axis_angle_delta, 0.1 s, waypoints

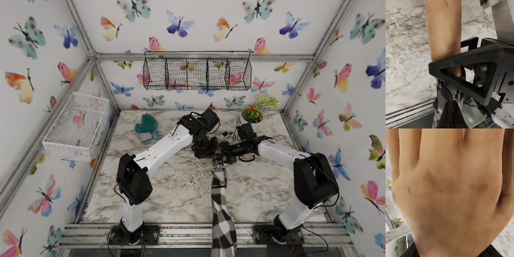R 302 -46 143, -2 86 -50, -2 -50 -86, 61. L 265 -28 211, -1 -45 -89, 6 -89 45, 2. Camera -122 70 881, 63 -1 -78, -1 -100 1

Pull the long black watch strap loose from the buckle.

right position: 0.1 -0.4 -1.0; rotation: -0.88 -0.44 0.17 2.1; gripper: 2.1
left position: -0.1 -0.7 2.1; rotation: -0.83 -0.31 -0.46 4.8; gripper: 0.0
